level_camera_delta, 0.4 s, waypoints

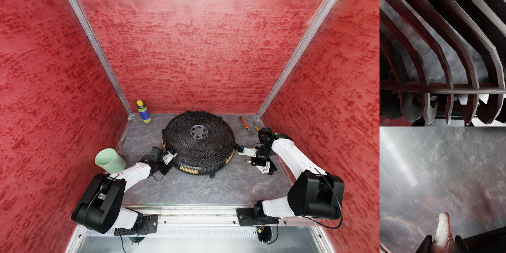R 383 692 298, -1 100 -1, 45 1 89, 20. L -127 780 313, 34 87 37, 74 -1 -67, 27. Camera 797, 1 77 63, 100 -1 0

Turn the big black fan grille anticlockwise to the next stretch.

R500500500500500500480 L530496463500453500483
